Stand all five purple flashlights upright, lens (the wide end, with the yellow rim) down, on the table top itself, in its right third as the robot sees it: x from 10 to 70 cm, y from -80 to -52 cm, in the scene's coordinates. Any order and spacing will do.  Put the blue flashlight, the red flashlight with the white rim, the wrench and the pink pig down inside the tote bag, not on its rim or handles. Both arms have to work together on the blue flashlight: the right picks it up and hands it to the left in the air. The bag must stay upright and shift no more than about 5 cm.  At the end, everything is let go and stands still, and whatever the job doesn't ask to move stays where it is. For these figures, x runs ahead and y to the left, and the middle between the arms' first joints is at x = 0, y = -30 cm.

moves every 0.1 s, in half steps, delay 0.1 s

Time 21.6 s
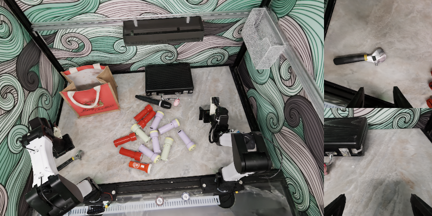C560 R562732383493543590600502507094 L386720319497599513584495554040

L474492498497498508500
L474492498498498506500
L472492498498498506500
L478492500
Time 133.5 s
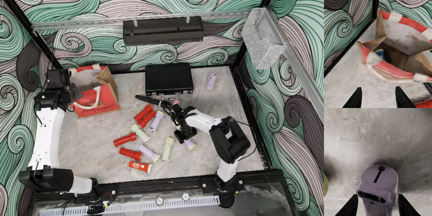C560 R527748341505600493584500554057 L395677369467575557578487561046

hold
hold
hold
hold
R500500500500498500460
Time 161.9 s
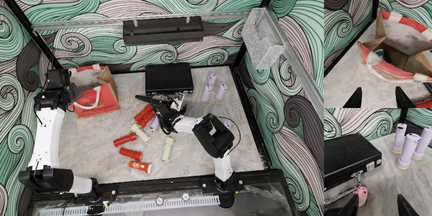C560 R522726387545534582588501452055 L395677369467575557578487561046

R442520444465496510500
R442524444465498508500
R444534442464498505500
R444542440462498503500
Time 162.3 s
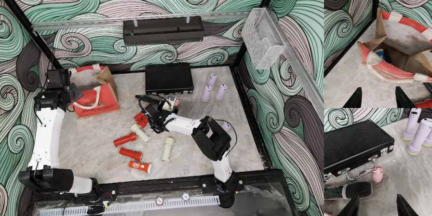C560 R509724381536549580590505456053 L395677369467575557578487561046

R446540438462498501500
R452534443464500501500
R469528454470502498500
R481528459474502496500
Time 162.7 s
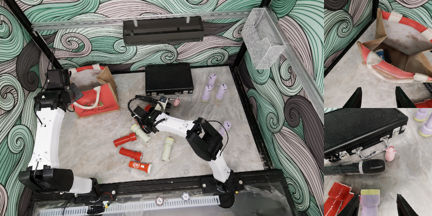C560 R497727374529562573591506459053 L395677369467575557578487561046

R487528463476502494500
R486526467480502493500
R486522471482502493500
R494520474487502491500
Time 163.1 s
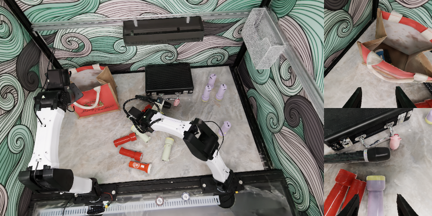C560 R491728370526569568591506459053 L395677369467575557578487561046

R500520478489502491500
R501518480489502491500
R497518482489502491500
R495516482489502491500
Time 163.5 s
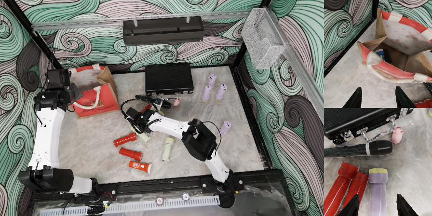C560 R489728368525572565591505459053 L395677369467575557578487561046

R495518480491500491500
R503518482491500489500
R507518486493502489500
R511516491495502490500
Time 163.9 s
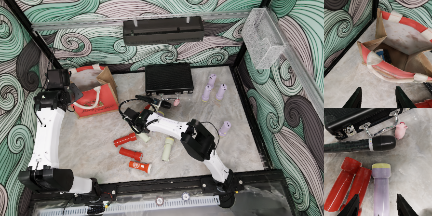C560 R487729367523574563592505460053 L395677369467575557578487561046

R511516493497502490500
R513514493497502488500
R513514493497502488500
R511512493497502490500
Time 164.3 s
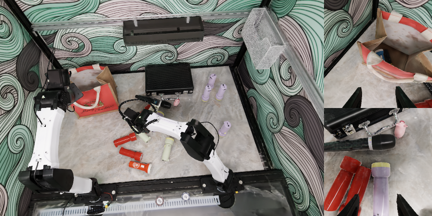C560 R487729366524575562591504460053 L395677369467575557578487561046

R508506497499502492500
R506498498
R504494502
R502496502
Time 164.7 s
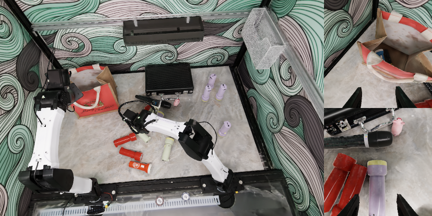C560 R488731365527575560591500459053 L395677369467575557578487561046

hold
hold
hold
hold
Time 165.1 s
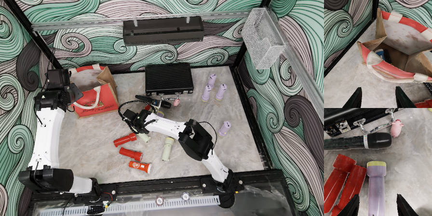C560 R488730366528575561591500459053 L395677369467575557578487561046

hold
R495516492496500504500
R489530483490500505500
R487552479487500507500
R486566477485500509500
R489568479485500507500
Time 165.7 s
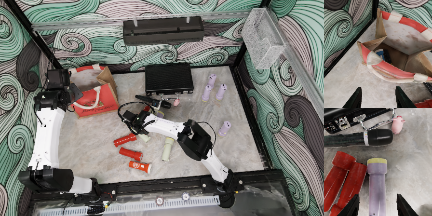C560 R487733364527576560591500459053 L395677369467575557578487561046

R493562485487500507500
R493554489491500507500
R495546492494500506500
R497542492494500506500
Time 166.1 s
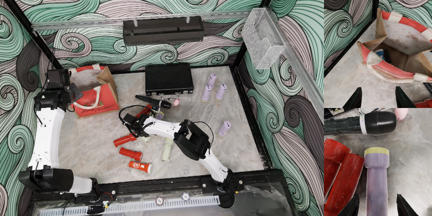C560 R486741363526578557591499459053 L395677369467575557578487561046

R497534492494500504500
R499532492494500504500
R499532492494500504500
R499534492494500504500
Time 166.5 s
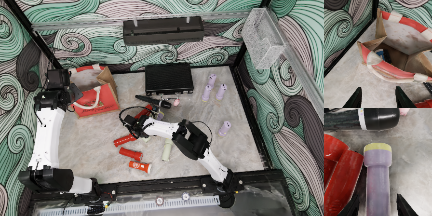C560 R486744363526578557591500459053 L395677369467575557578487561046

R501536490494500504500
R501532490494500504500
R503526490494498502500
R501520490494498504500
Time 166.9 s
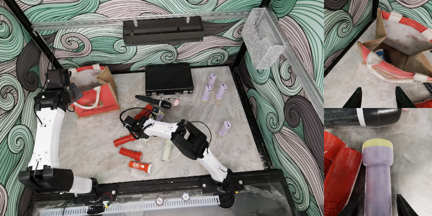C560 R486746363526578557591500458053 L395677369467575557578487561046

R501518490494498502500
R501516490494498502500
R501514492494498502500
R501512492494498502500
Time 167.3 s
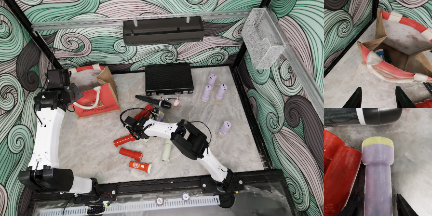C560 R486747363525578557591501458053 L395677369467575557578487561046

R500508494
R500504498
hold
hold
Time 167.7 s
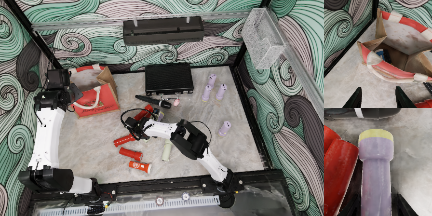C560 R486749362524580555591501459053 L395677369467575557578487561046

hold
hold
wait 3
R500498500500500500495
R500498500500500500495
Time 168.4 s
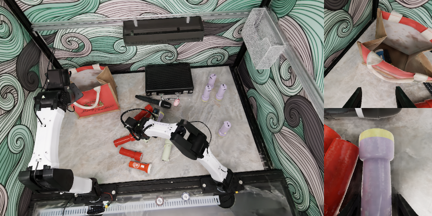C560 R486749362524580555591500459052 L395677369467575557578487561046

R500498500500502500494
R500498500500502500494
R500498500500502500494
R500498500500502500494
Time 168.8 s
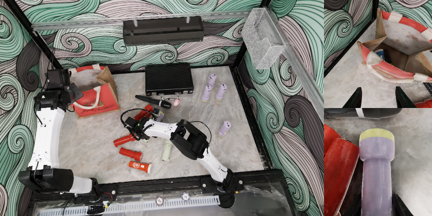C560 R486749362524580555591500459043 L395677369467575557578487561046

R500498500500500500494
R500498500500500500494
R500498500500500500494
R500498500500500500494
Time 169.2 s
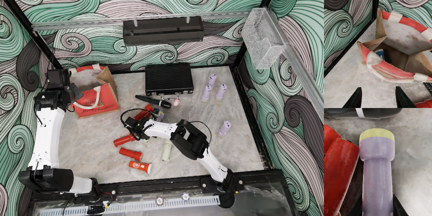C560 R486749362524580555591500459036 L395677369467575557578487561046

R500498500500500500495
R500498500500500500495
R500498500500500500507
hold
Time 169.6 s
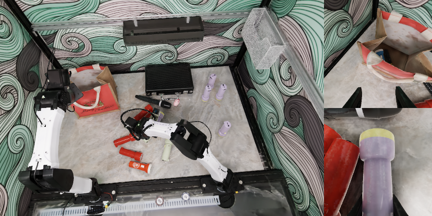C560 R486749362524580555591500459036 L395677369467575557578487561046

hold
hold
R502490498500500500490
R506484496
R508478497
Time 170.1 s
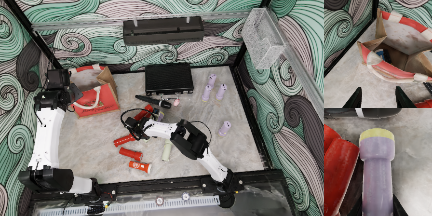C560 R486749362524580555591500459035 L395677369467575557578487561046

R510472497
R513456493
R515442493
R525422494501504508490
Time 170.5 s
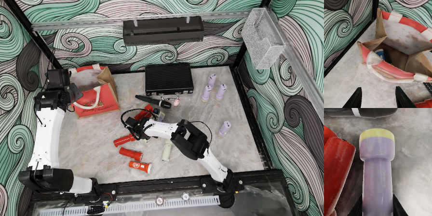C560 R487747361526581553591498459035 L395677369467575557578487561046

R536412497499508512490
R550418500492514522490
R564428508486522529490
R567446513482526535490
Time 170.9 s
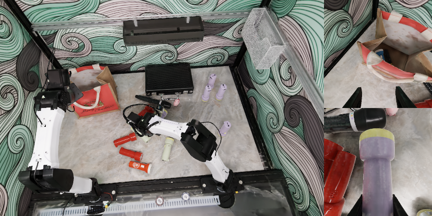C560 R492736360522584550590503456035 L395677369467575557578487561046

R561458514479526537490
R551470510479526539490
R546474507479524541490
R541476509479524543490
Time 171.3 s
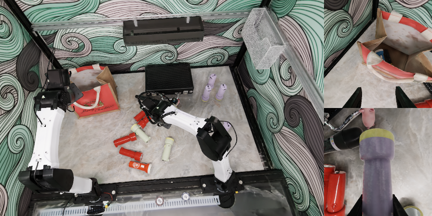C560 R503730363514591538581511442035 L395677369467575557578487561046

R541476511479524545490
R537476513481524547490
R537476511481524547490
R533476510483524547490
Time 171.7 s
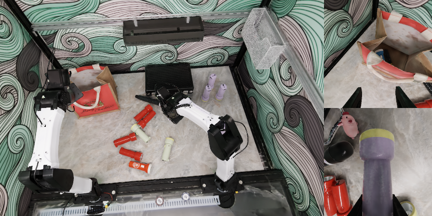C560 R512727366501597525568518429035 L395677369467575557578487561046

R531474512483524547490
R531474512485524547490
R533474512485522547490
R533474510485522547490
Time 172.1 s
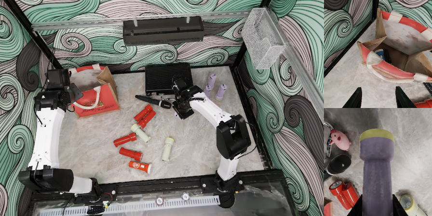C560 R520725368485598516552522417035 L395677369467575557578487561046

R531474512485522547490
R531474510487522547490
R529472510487522547490
R529472510487522549490
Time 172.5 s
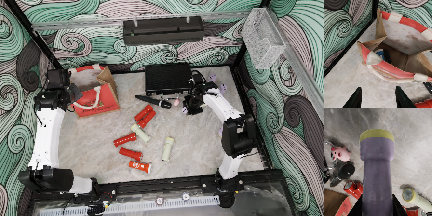C560 R529724371468594510534521408035 L395677369467575557578487561046

R529472510487522549490
R529474512487522549490
R529478512487522549490
R529484512485522549490
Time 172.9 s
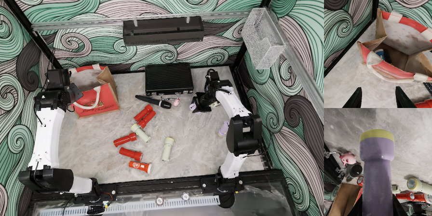C560 R537720373450586509516519403035 L395677369467575557578487561046

R529488514485522549490
R529492516482522551490
R529490518484524551490
R529494518486524551490
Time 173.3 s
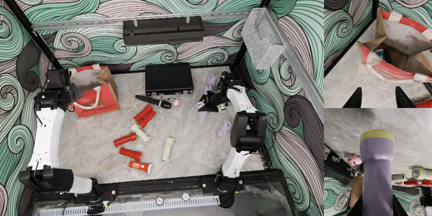C560 R545720375435576510498511401035 L395677369467575557578487561046

R531496520488524551490
R519510517491518543490
R507522511494512534490
R498524506498508526490
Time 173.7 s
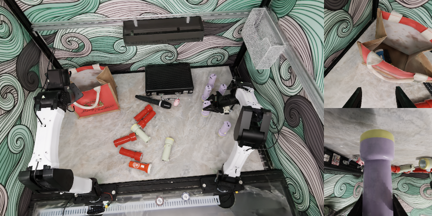C560 R552722377424563514484502401035 L395677369467575557578487561046

R496518506501506520490
R493516510503504516490
R495516510505502512490
R495518508503502510490
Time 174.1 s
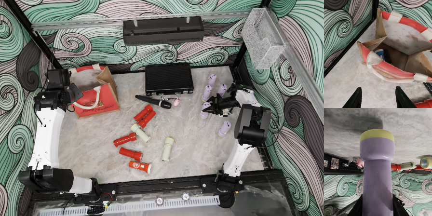C560 R552726377421559514482500402035 L395677369467575557578487561046

R496516506503502510490
R496516506503502510490
R496518506503502510490
R496516506503502510490
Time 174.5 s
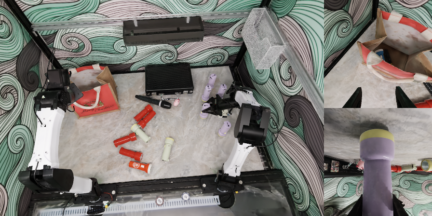C560 R552728378421559514482500402035 L395677369467575557578487561046

R496512506503502510490
R496506504503502510490
R496504504501502510490
R496504502501502510490
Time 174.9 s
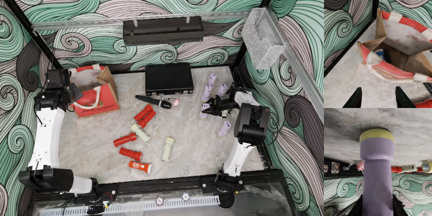C560 R552729378420559515482501402035 L395677369467575557578487561046

R496504502501502510490
R498504502501502508490
R500504502
R500504502
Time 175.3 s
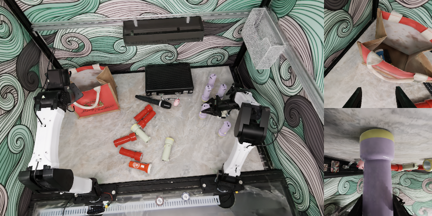C560 R551729378418555516481500402035 L395677369467575557578487561046

R500504500
R500504500
R500504498
R500504498
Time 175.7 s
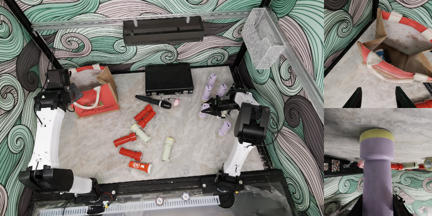C560 R551729378418554516481501402035 L395677369467575557578487561046

R500504498
R502504498498500498526
R502504498498500498526
R502504498498500498518
hold
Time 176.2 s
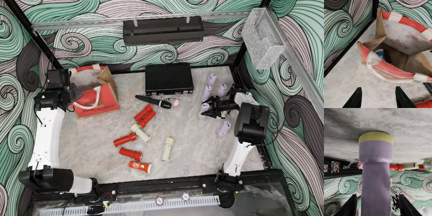C560 R551730378418555516481500402060 L395677369467575557578487561046

hold
R500496500
R514486497 L511508491498508502500
R526474496 L523514482494516506500
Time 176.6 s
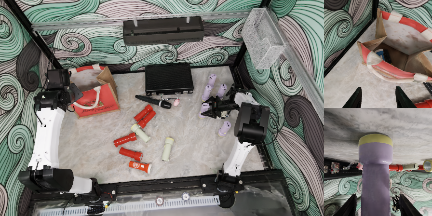C560 R551730378418555516481500402060 L395677369467575557578488561046

R547458491 L540522469489530511500
R561444490 L553520460489540513500
R564438480506490496500 L559520454489546515500
R559440466509484493500 L559520456489548517500
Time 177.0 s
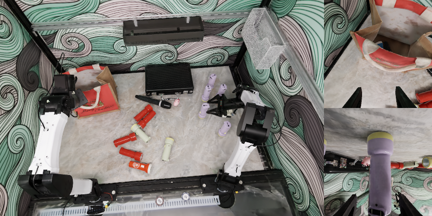C560 R559725378419556519479502402060 L401682364471578556586495551046

R537450454513472487500 L559526458489550517500
R520458447517464483500 L559530458487552517500
R506464448523460480500 L559530456487552517500
R503466452528458478500 L559528456489552517500
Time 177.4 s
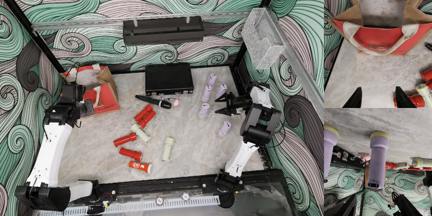C560 R567719374421560514489509401060 L410687356479580556596505529046

R501462456532458476500 L559532454489552517500
R499456460536456474500 L556534452489552517500
R497454462538456475500 L555534454487550517500
R497456462538456475500 L555534454487550517500
